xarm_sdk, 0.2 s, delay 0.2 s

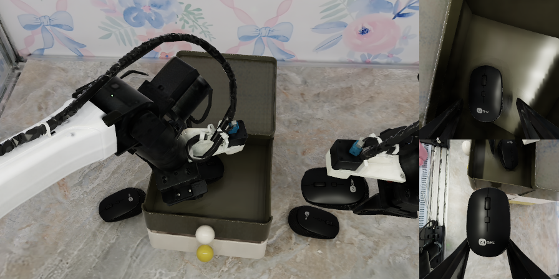R 216 -189 248, 15 48 -87, 98 1 18, 57. L 281 63 185, 27 -27 -92, -94 -28 -19, 86. Camera -111 11 778, 61 3 -79, 4 -100 -1
right.set_servo_cartesian([216.0, -189.2, 248.3, 168.5, -27.9, 96.1])
right.set_gripper_position(531)
left.set_servo_cartesian([281.5, 63.4, 184.6, -168.3, -19.4, -77.2])
left.set_gripper_position(790)

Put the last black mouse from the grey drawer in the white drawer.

right.set_servo_cartesian([216.1, -189.2, 248.3, 168.5, -27.9, 96.0])
right.set_gripper_position(476)
left.set_servo_cartesian([286.8, 63.0, 174.5, -169.0, -18.5, -76.4])
left.set_gripper_position(682)
